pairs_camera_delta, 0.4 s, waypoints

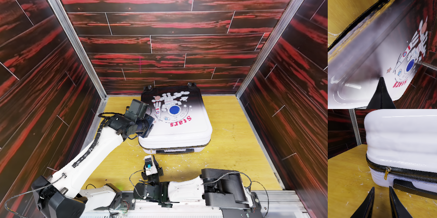R -70 267 686, -20 -61 77, 97 -21 9, 31. L -62 84 662, 35 12 93, 45 -89 -5, 0. Camera 797, -1 -63 -78

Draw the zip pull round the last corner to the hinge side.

R: position x=+1 y=-29 z=+9 rotation rx=-3.7 ry=+1.5 rz=+3.0 grip=-1 | L: position x=-2 y=+6 z=+3 rotation rx=-1.2 ry=-0.7 rz=+0.5
